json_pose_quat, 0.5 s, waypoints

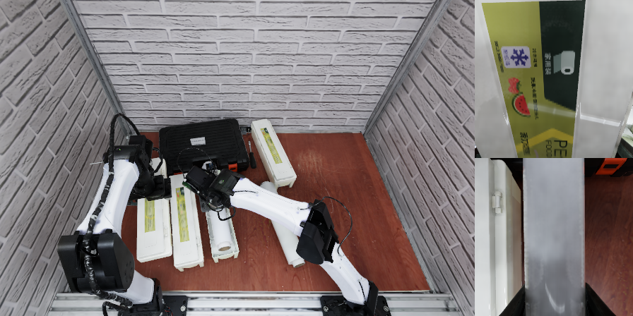R 304 129 130, 42 11 -90, 22 -98 -1, 55. L 280 324 179, 9 2 -100, 22 -98 0, 88. Camera -111 63 885, 62 -1 -78, 0 -100 1
{"right": {"position": [0.304, 0.129, 0.130], "rotation": [0.030, -0.969, -0.107, -0.219], "gripper": 0.055}, "left": {"position": [0.280, 0.324, 0.179], "rotation": [0.003, -0.993, -0.110, -0.043], "gripper": 0.088}}

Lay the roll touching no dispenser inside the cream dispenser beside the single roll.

{"right": {"position": [0.308, 0.128, 0.088], "rotation": [0.028, -0.970, -0.104, -0.220], "gripper": 0.038}, "left": {"gripper": 0.076}}
